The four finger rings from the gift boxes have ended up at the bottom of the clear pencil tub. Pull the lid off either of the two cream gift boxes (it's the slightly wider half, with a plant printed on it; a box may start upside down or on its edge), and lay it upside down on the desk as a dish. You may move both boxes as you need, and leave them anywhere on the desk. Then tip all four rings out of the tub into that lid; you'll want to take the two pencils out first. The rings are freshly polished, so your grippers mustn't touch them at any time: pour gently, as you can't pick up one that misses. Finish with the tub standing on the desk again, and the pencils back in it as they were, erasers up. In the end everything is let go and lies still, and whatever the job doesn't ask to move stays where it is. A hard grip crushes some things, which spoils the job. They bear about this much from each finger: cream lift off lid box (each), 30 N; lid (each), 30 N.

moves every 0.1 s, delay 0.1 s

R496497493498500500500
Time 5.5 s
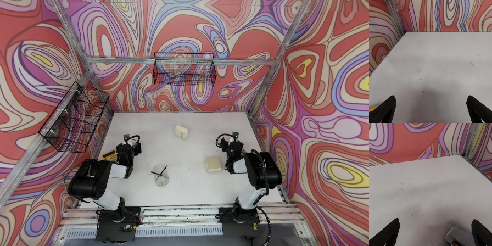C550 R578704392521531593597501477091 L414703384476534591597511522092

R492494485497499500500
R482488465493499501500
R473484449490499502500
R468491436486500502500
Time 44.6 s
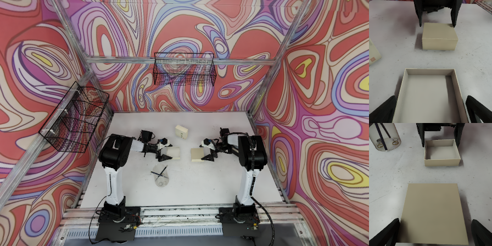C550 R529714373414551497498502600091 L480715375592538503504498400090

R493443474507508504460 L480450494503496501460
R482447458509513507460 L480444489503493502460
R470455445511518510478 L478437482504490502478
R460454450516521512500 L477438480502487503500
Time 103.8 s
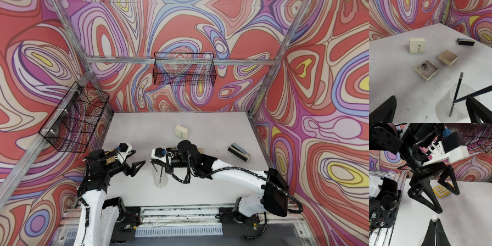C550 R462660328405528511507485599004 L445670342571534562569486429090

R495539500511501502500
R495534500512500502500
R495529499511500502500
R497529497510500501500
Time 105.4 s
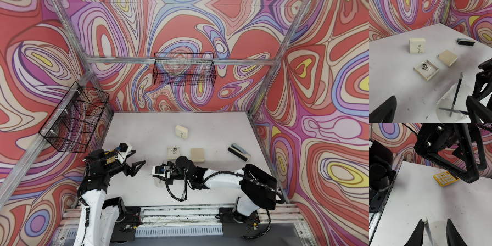C550 R461682326406530514505473596029 L445670342571533562569486429090

R503497500
R506494499
R515486498
R523477497
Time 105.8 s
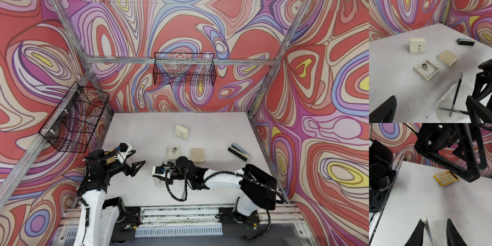C550 R462682326406531514505473596029 L445670342571533562569486429090

R530468496500500501540
R533467496500500501540
R534478496499499498540
R533488494498498496523
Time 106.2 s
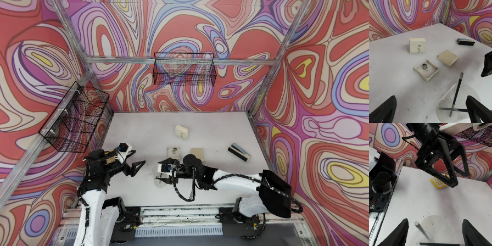C550 R469671325405526516508472596073 L445670342571533562569486429090

R531495493497498495513
R529497493497498496500
R523499493498498496500
R518499494498498497500
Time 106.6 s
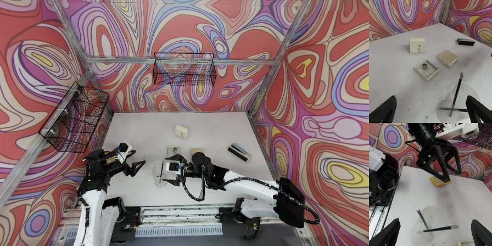C550 R478667324405528516508472596091 L445670342571534562569486429090

R512501495498498497500
R509502497498498498500
R506502497
R506501497
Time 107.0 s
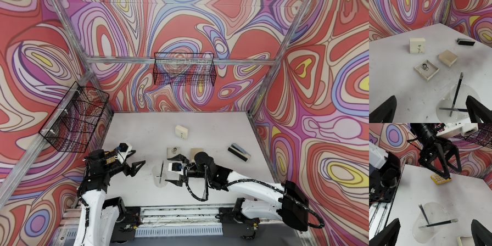C550 R480667323406529515507472596091 L445670342571534562569486429090

R505500497
R505499498
R504498498
R503499498
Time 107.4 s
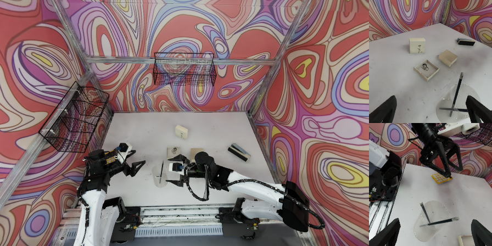C550 R481667323406530514506473596091 L445670342571534562569486429090

hold
hold
hold
hold
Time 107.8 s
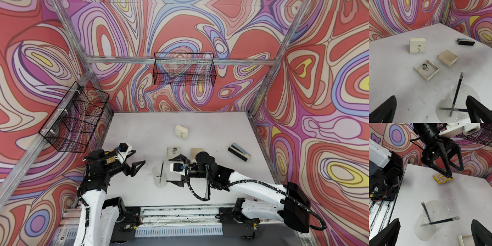C550 R481667322405530513505473596091 L445670342571534562569486429090

hold
hold
hold
hold
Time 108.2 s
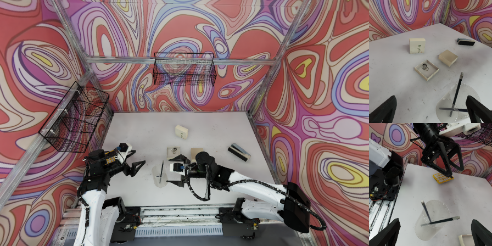C550 R481667322406530513505474596091 L445670342571534562569486429090

hold
hold
hold
hold
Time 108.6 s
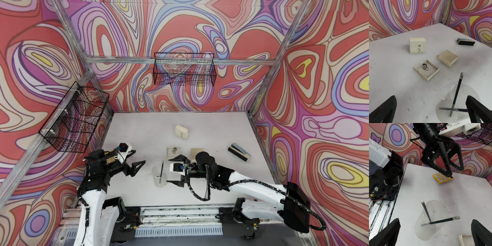C550 R481667322406530513505474596091 L445670342571534562569486429090

hold
hold
hold
hold
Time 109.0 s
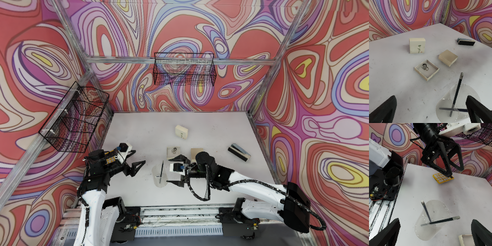C550 R481667322406530513505474596091 L445670342571534562569486429090

done
